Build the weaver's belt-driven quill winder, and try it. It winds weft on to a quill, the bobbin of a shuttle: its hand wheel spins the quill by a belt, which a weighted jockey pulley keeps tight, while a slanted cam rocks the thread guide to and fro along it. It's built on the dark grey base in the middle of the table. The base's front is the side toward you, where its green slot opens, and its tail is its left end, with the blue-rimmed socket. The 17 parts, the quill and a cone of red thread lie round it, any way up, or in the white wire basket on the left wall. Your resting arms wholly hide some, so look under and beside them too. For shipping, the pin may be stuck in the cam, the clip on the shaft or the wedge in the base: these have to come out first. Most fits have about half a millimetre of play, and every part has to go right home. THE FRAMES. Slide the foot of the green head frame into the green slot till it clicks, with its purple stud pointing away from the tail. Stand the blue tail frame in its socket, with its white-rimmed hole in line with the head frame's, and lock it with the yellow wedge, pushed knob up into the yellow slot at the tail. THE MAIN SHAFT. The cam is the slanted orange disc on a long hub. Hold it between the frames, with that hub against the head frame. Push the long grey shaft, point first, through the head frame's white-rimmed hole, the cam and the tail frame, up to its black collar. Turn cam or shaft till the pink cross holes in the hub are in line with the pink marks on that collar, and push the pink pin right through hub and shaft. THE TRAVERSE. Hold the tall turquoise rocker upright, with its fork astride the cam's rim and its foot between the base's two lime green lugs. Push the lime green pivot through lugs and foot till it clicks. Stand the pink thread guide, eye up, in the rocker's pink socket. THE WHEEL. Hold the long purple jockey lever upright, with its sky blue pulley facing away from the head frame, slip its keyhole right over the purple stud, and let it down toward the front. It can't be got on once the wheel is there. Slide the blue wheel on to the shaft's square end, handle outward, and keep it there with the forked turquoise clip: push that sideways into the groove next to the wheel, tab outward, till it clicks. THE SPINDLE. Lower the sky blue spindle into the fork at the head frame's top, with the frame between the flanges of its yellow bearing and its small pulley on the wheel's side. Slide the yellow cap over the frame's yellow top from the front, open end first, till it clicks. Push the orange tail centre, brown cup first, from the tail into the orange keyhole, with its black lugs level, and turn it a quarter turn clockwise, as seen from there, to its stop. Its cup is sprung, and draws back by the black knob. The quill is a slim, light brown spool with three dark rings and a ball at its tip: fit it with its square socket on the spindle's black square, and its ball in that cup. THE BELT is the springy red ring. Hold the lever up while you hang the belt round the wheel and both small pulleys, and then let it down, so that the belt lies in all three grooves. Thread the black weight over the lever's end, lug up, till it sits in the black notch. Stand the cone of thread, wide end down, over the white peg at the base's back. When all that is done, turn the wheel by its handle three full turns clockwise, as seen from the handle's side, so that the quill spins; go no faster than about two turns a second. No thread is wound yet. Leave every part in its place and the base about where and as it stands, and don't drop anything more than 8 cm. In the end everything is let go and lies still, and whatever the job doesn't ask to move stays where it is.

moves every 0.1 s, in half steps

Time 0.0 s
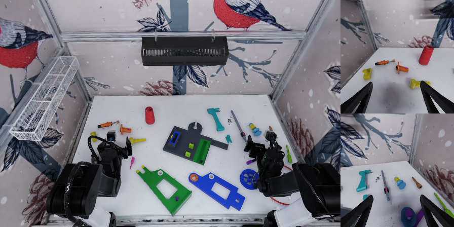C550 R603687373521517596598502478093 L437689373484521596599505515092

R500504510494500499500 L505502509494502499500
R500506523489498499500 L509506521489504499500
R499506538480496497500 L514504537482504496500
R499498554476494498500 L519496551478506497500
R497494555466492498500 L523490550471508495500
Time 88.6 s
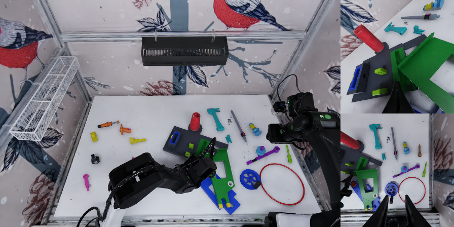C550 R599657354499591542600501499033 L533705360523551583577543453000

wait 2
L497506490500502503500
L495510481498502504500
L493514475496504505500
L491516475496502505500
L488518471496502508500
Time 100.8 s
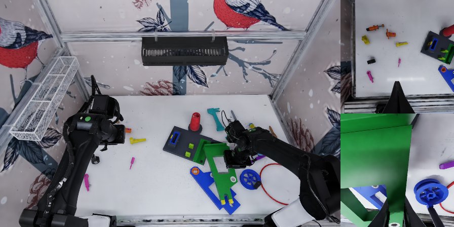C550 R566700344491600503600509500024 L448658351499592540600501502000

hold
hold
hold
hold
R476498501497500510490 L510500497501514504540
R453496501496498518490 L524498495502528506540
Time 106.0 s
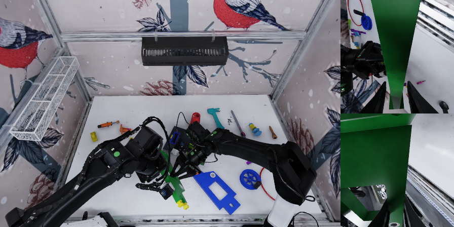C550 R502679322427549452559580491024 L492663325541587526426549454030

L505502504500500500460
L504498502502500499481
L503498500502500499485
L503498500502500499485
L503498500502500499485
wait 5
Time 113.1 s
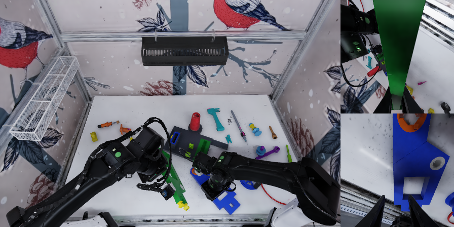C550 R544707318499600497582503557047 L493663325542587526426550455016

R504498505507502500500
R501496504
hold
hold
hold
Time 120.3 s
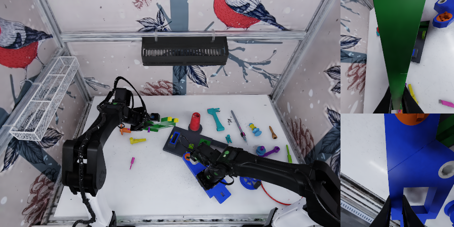C550 R532697327477597510582514556022 L477678388563571532496545411016

R360410607538492572490 L480524601497490444490
R360392613543490576490 L482516582501492449490
R365372614548488576490 L489502559503498458490
R371356612553486578490 L494492542504500462490
R383338607557484577490 L504486525504504472490
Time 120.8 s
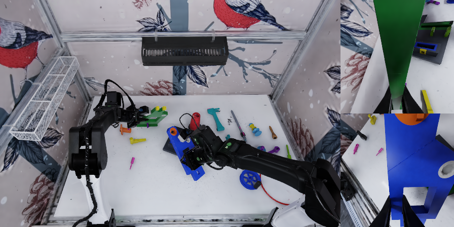C550 R511680346441576528571531563022 L470687402574556538515541410016

R392322606563484578490 L510484510503506480490
R408312603570482578490 L514482502502508486490
R420306599575482578490 L516482498501508489490
R442346595576482570490 L514482499501508489490
R459382592576484563490 L514484499501506489490
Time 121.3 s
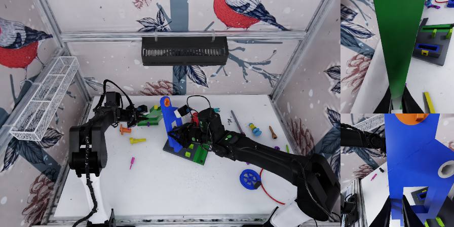C550 R499657364417537542554533578022 L470686403576553538516541410016

R479458581567486547490 L513486497501506492490
R494524568558486536490 L510492497500504493490
R507564545551484527490 L506496498
R512568531551484524490 L504498499
R514534515555484526490
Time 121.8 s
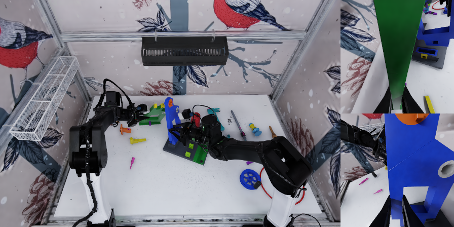C550 R500675378412520542546524585022 L472685403579549537516541410016

R512502506558484526490
R508482497552486525490
R507494492542490518490
R504488489531494514490
R506486488524496512490
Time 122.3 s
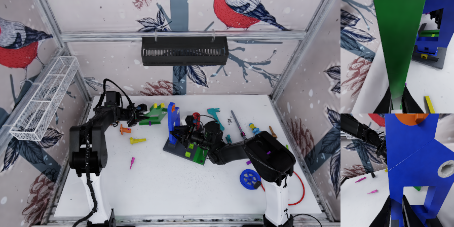C550 R501678379408505539540512591022 L472685403579549537516541410016

R505484491519498508490
R507484492516498508490
R507488492515498506490
R507488492515498506490
R505490494512498506490
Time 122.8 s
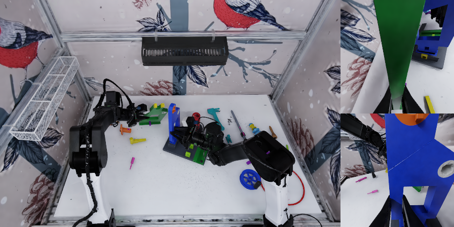C550 R501678378408503538538510592022 L472685403579549537516541410016

R503486498512500506490
R502484499509500505490
R500484500508500504490
R500490500
hold
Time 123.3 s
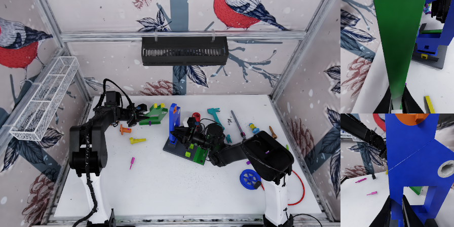C550 R501676378408499538538506592022 L472685403579549537516541410016

hold
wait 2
R502508503498502501490
R504512502
R505516504
R504514502
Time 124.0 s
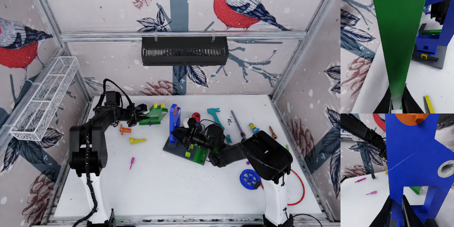C550 R502677378408498538538506592022 L472685403579549536516541410016

R501506502
hold
hold
hold
hold
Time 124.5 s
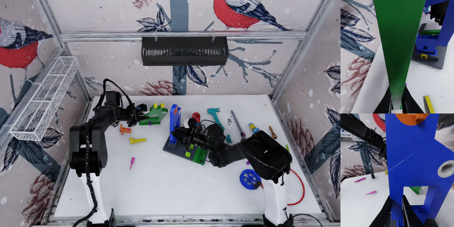C550 R502677378408498538538505592022 L472685403579549536516541410016

hold
hold
R499508498
R496512495
R498516497
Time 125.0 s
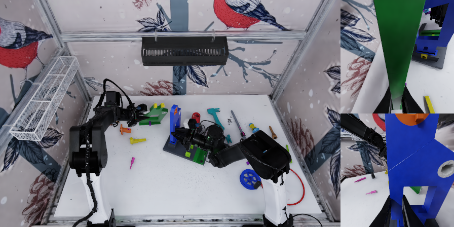C550 R502679378408498539538506592022 L472685403579549536516541410016

R499518498
R497516500
R497520500
R497522500
R497526500
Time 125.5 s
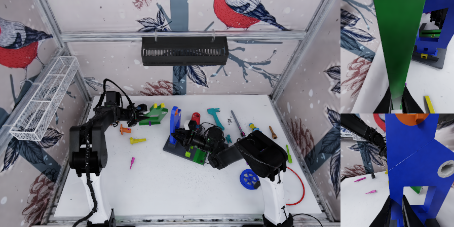C550 R502680378408496538538505592022 L472685403579550537516541410016

R498526501
R497526502495502496490
R497524502494502495490
R497526502494502495490
R497526502494502495490
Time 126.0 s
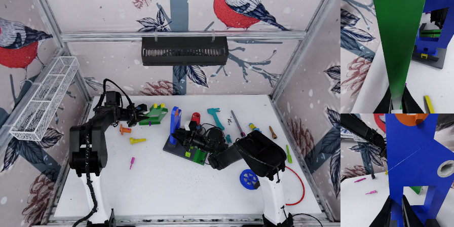C550 R502680377408494538538505592022 L472685403579550537516541410016

R497526502494502495490
R497524502494502495490
R497524502492502493490
R497524502492502493490
R497524502492502493490
R497524502492502493490
R497524502494502495490
R497522502495502494490
R497522502495502494490
R497522502494502495490
R497522502494502495490
R496510501495502494490
R494496499495502494490
R498498501495502494490
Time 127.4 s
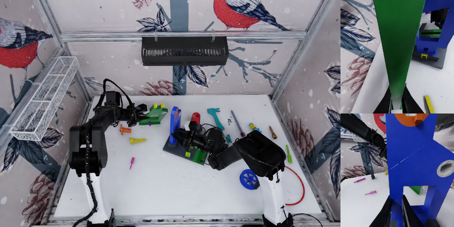C550 R502680377408494539538505592022 L472685403579550537516541410016

R501498502495500494490
R504498502495500494490
R507498502494500495490
R506498505495500496490
R508496507493500498490
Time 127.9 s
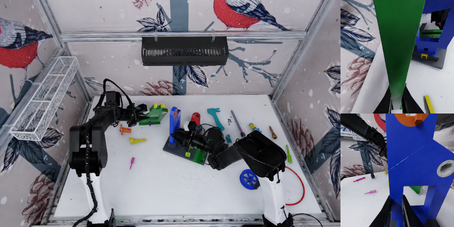C550 R501680377408495539538504592022 L472685403579550537516541410016

R503496508493500498490
R499496506493500498490
R499496506493500498490
R496496505493500498490
R498496504493500498490
R498494501493500498490
R501498502
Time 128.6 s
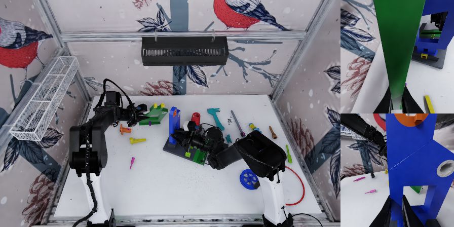C550 R501681377408497539538504592022 L472685403579550537516541410016

R505502504
R506504505
R506508505
R506514505
R506514505
R506512505
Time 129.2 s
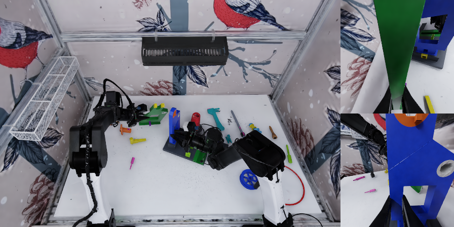C550 R501682377408497539538504592021 L472685403579550537516541410016

R508508504
R508506504
R508504504
R508504504
R504504502
R503504500
R503504500
R503504500
R503504500
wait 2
R502504499
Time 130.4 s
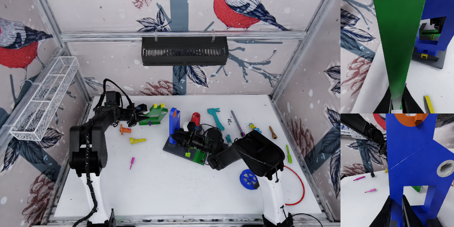C550 R501682378408497538538505592022 L472685403579550537516541410016

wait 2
R503510500
R503518500
R501524502
R501528502
R499520498
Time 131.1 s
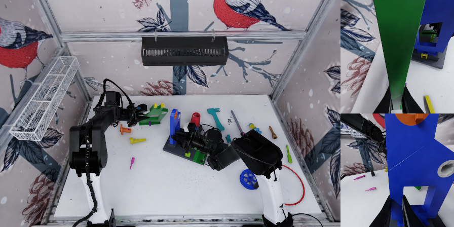C550 R502685378408498538538507592022 L472685403579550537516541410016

R499520498
R499526498
R497526500
R497526500
R497526500
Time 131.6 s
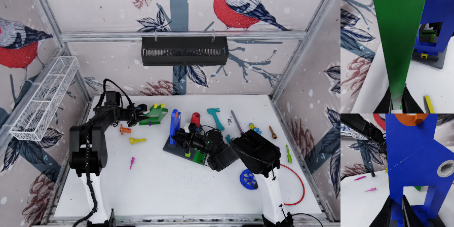C550 R502685378407495538537507593022 L472685403579550537516541410016

R497526500501504494490
R497526500501502494490
R497526500501504494490
R497526500501502494490
R497526500501502494490
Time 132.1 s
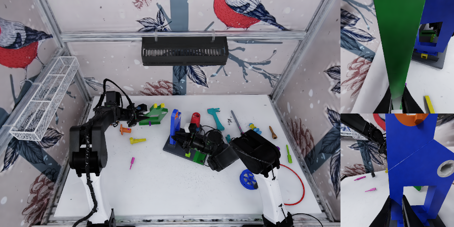C550 R502685378408495538537507593022 L472685403579550537516541410016

R497526500500502493490
R497526500500504493490
R497526500500502493490
R497526500500502493490
R497526500500502493490
R497526500500502493490
R495522496499502496490
R494518495
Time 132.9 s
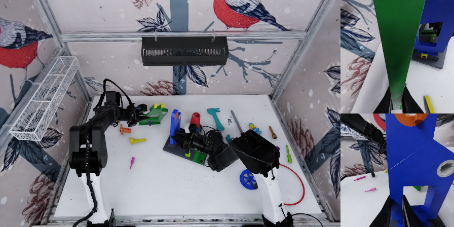C550 R502685378408494538537507593022 L472685403579550537516541410016

R496518498
R502518503499504496490
R502518503
R500518500
R499518498
R500518500
R498518501
R498518501
R494518499
R493518498
R493518498
R496518501
R498522501
R502526503
R501530504498502494490
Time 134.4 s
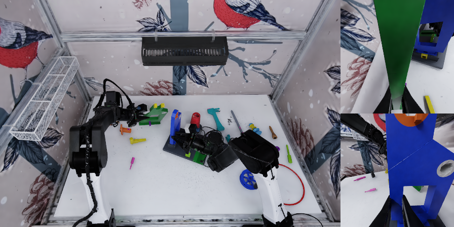C550 R502685378408493538538506592022 L472685403579550537516541410016

R500532503498502494490
R497532500498502494490
R497530500498502494490
R497530500497502492490
R497530500497500492490
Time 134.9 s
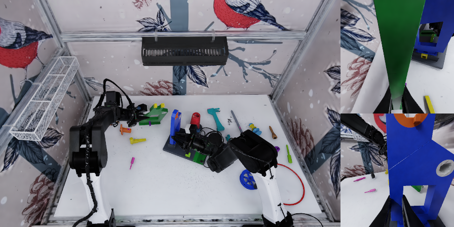C550 R502685378408491538538506592022 L472685403579550537516541410016

R497530500495500491490
R497530500495500491490
R497530500495500491490
R497530500495500491490
R497530500495500491490
R497530500495500491490
R497530500495500491490
R497530500495502491490
R497530500495502491490
R496526498495500494490
R494522495495500496490
R496522498495502496490
R500522500495502496490
R502522503496502495490
R501522502496502495490
R500522500495500494490
R500522500495500494490
R498522501495500494490
R498522501495500494490
R496522498495500494490
R493522498495500494490
R493522498495500494490
R495522496495500494490
R497526500495502494490
R501530502495502494490
R501534502495502494490
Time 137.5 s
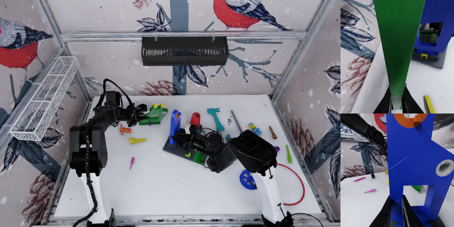C550 R502685377408491538538506592022 L472685403579550537516541410016

R500538500494502495490
R498538501494500495490
R498538501494500492490
R498536501493500490490
R498538501493500490490
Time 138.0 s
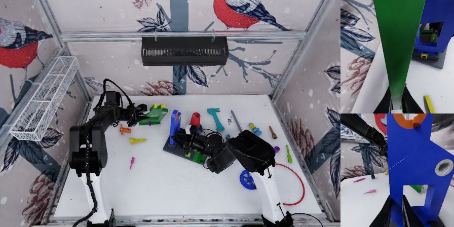C550 R502685377408489538537505593022 L472685403579550537516541410016

R498538501493500490490
R498538501493500490490
R498538501493500490490
R498538501493500490490
R498538501493500490490
R498538501493500490490
R498538501493500490490
R498538501493500490490
R498538501493500490490
R497530500494500492490
R495522496495500494490
R495516496496500495490
R496508495498498497490
R498508497
R496510495
R496510495
R496508495
R496508495
R496510495
R496510495
R496508495
R498508497
R499508498
R499508498
R499508498
R499508498
R499508498
R499508498
R499508498
R499508498
R499508498496500498520
R499508498496500498520
R499508498497500500517
R498464501513500510500
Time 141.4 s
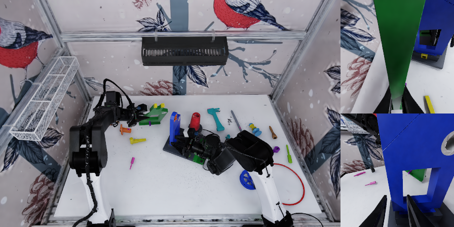C550 R502695377408500538538512592040 L472685403579550537516541410016

R498438504521500514500
R498438504521500514500
R498438504521500514500
R498440504519500515500
R498440504519500515500
R500444503518500514500
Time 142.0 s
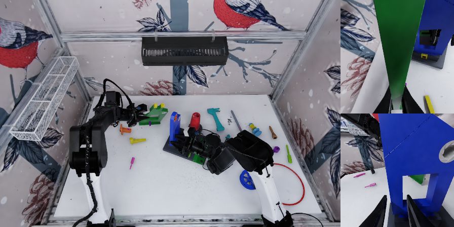C550 R502692377408496538538510592040 L472685403579550537516541410016

R500456500513500510500
R502468499510500507500
R500476500506500505500
R500482500
R500488500
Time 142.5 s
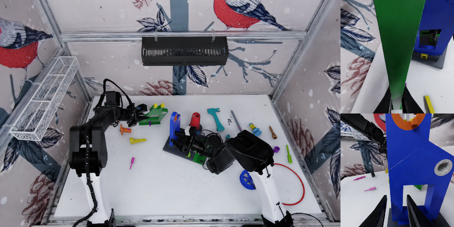C550 R502688377408491538537507592040 L472685403579550537516541410016

R500494500
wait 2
R500504500
R500504500
R500504500
R500504500
R500504500
R500504500
R500504500
R500504500
R512506499
R525506496
R535508490496502498500
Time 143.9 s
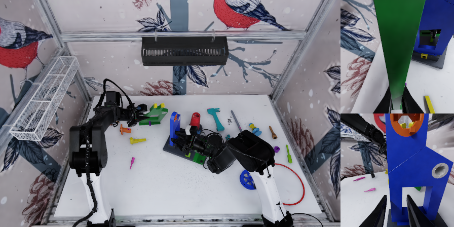C550 R503688377408491539538507592040 L472685403579550537516541410016

R542508483495500496500
R542502483494498495460
R540498487492498493460
R539492511491498495482
R537494532487500493500
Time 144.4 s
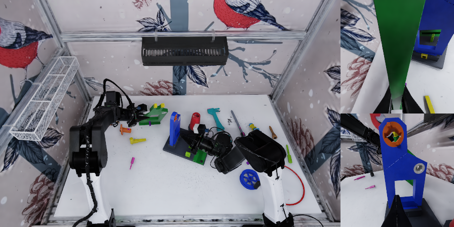C550 R512685378409494541541509591000 L472685403579550537516541410016

R533494556485500491500
R528486572484502492500
R522474581482502493500
R521472583480504493500
R514472580477506493500
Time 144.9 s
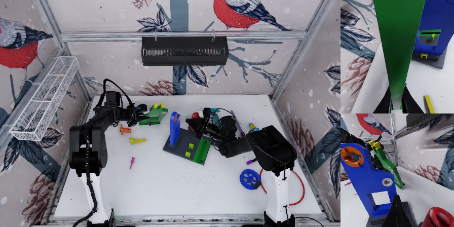C550 R519677395411498546546512588000 L472685403579550537516541410016

R507472578474508495500
R494468575471512495500
R487464575469516496500
R477450578465522497500
R471440580463526498500
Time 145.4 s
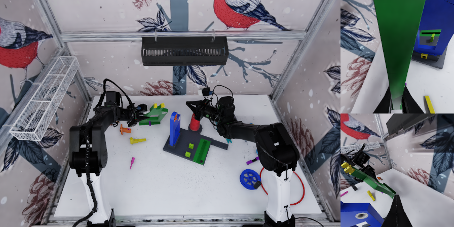C550 R518664412416504554554522581000 L472685403579550537516541410016

R458434570459534496500
R449438559454540495500
R442462529446548489500
R440482508441554482500
R448518469438562472500
